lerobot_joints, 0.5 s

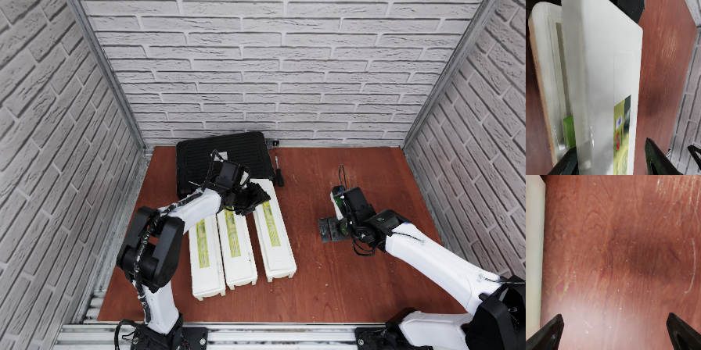R joints 30 74 53 -40 10 15, 290 -170 134, 50 10 -86, 20 -98 0, 97. L joints -22 105 70 -17 27 -49, 394 58 107, 32 -63 -71, 16 -70 70, 52. Camera -111 63 885, 62 -1 -78, 0 -100 1
{"right_j1.pos": 30.3, "right_j2.pos": 74.4, "right_j3.pos": 53.4, "right_j4.pos": -39.6, "right_j5.pos": 9.5, "right_j6.pos": 15.4, "right_grip.pos": 100, "left_j1.pos": -22.0, "left_j2.pos": 104.7, "left_j3.pos": 69.6, "left_j4.pos": -17.0, "left_j5.pos": 27.0, "left_j6.pos": -48.9, "left_grip.pos": 53}

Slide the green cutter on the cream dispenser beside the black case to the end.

{"right_j1.pos": 30.3, "right_j2.pos": 74.4, "right_j3.pos": 53.4, "right_j4.pos": -39.6, "right_j5.pos": 9.5, "right_j6.pos": 15.4, "right_grip.pos": 100, "left_j1.pos": -17.1, "left_j2.pos": 116.0, "left_j3.pos": 85.7, "left_j4.pos": -25.0, "left_j5.pos": 30.5, "left_j6.pos": -43.2, "left_grip.pos": 53}
